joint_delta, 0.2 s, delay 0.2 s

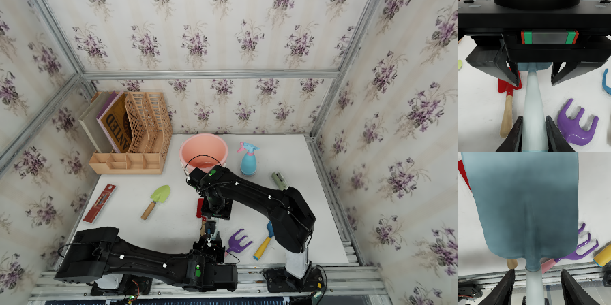R joints 52 107 88 -73 -4 62, 197 -28 118, -6 1 -100, -17 -99 0, 51. L joints -92 98 56 -35 -60 -75, 132 -15 118, 87 -15 -48, -17 -99 0, 24. Camera -128 -61 875, 65 -2 -76, -2 -100 1

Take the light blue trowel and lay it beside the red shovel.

R498500504494496503501 L494501504498499501476
